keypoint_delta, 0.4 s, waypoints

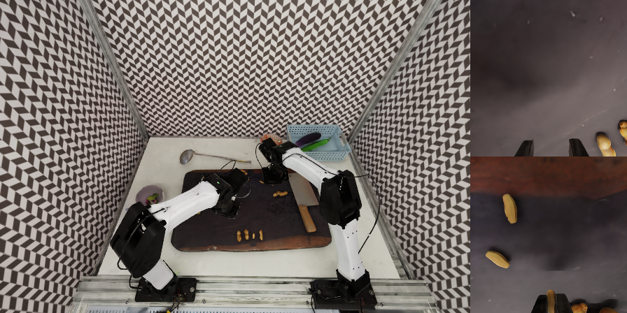R 173 796 502, 3 99 11, 100 -3 4, 8. L -25 766 351, 7 98 16, 92 -1 -39, 27. Camera 865, 1 77 63, 100 -1 0

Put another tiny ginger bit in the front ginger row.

R474479332501498514485500513 L487501593511498465541498515
